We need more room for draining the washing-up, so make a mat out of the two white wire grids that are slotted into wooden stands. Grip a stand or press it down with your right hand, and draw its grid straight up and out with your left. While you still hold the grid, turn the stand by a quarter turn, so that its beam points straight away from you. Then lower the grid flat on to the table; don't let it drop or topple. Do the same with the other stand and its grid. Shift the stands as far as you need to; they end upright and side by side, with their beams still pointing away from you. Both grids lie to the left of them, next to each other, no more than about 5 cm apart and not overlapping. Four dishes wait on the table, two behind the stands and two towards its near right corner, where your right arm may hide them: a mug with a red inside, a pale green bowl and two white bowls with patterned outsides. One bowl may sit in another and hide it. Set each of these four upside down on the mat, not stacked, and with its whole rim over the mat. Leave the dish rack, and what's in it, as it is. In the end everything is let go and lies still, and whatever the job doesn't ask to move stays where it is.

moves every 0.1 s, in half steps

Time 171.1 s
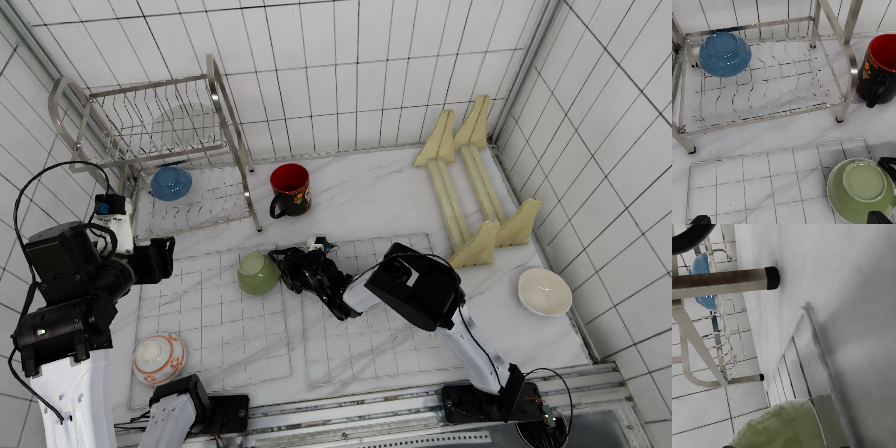C557 R455709360422531554520595475049 L415641334498556583600501502069

R487422490500494496513
R486424492499494495508
R483426493499494495512
R482430492499494495508
R480432491499494495512
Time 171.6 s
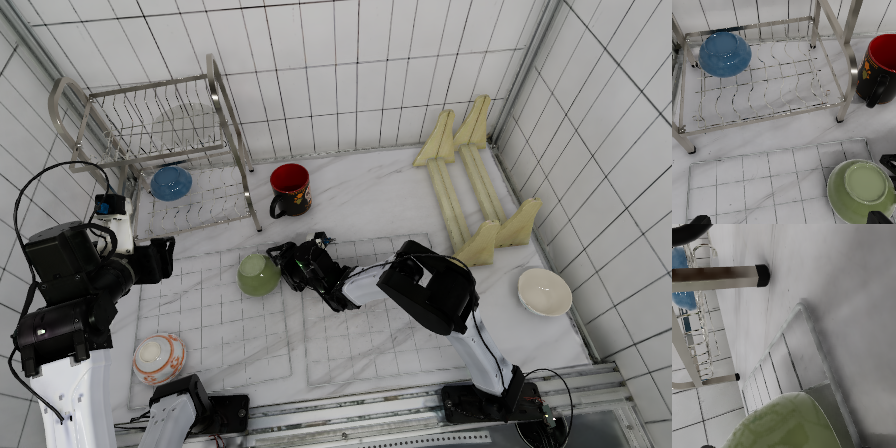C557 R456708360426543551534590473067 L415641334498556583600501502069

R481436489497494494508
R481440489496494491511
R482442487496496491508
R485436486494496494511
R493438480494496494508
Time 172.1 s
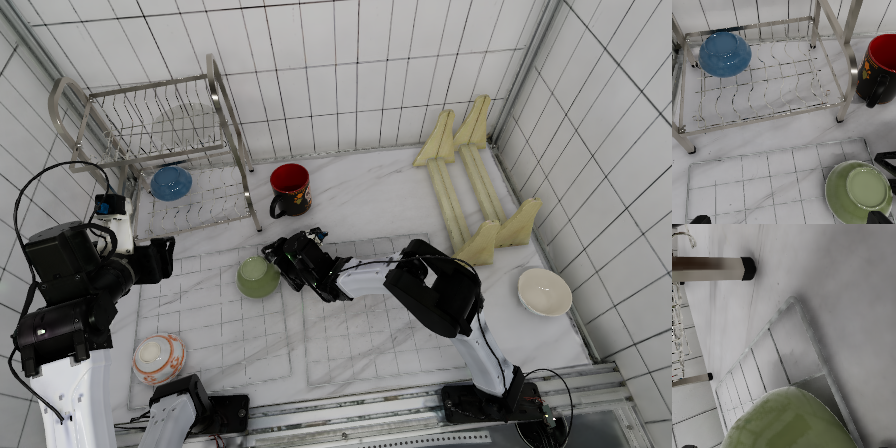C557 R456708359431556547547583471083 L415641334498556583600501502069

R499436478494498499508
R499436481496500502505
R497434485498500508500
R496432486499500509500
R492430491502502513500
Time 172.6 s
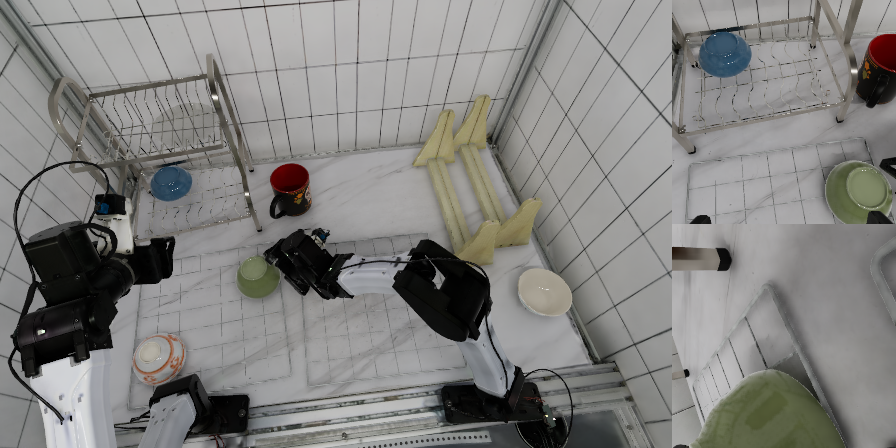C557 R459708355436564543555577468089 L415641334498556583600501502069

R491428492503502515500
R490424494503502518500
R486424496503502518500
R482424499505502519500
R478422501506502522500
